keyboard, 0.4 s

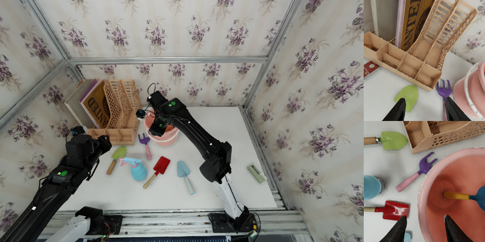R -131 580 435, -42 88 24, 30 -11 95, 49. L -369 567 360, -17 48 86, 86 -36 37, 50. Camera 795, 0 76 65, 100 0 0

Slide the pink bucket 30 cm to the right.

R> f22 w2 k1 q2 l2 L> x1
